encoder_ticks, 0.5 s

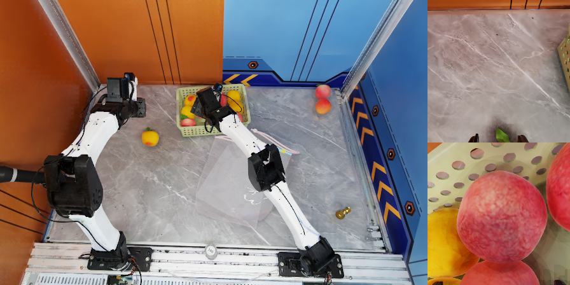R joints 34 164 153 -33 8 47, 592 62 46, 68 27 -69, -10 -89 -45, 76. L joints -1 105 84 -25 0 0, 503 298 173, 69 -1 -72, -1 -100 0, 27. Camera -99 -11 933, 51 3 -86, 3 -100 -1
2434,3919,3786,1674,2144,2580,76,2040,3241,3002,1759,2050,2045,27

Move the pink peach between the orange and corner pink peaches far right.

2431,3928,3799,1665,2130,2574,75,2040,3241,3002,1759,2050,2045,27
